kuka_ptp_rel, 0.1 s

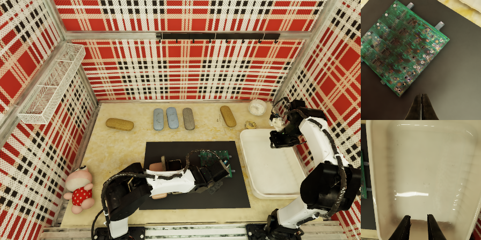R joints -12 92 86 -74 -2 -17, 314 -361 174, 16 2 -99, 9 -100 0, 20. L joints -66 104 66 -20 -15 -10, 212 -83 71, 42 -38 -83, -77 -63 -10, 3. Camera -128 80 895, 64 -3 -77, -2 -100 1

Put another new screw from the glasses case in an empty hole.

R: GRIP(19.9)
L: PTP_REL {A1 1.09, A2 1.58, A3 3.39, A4 -4.31, A5 1.91, A6 3.08}
L: GRIP(0.0)
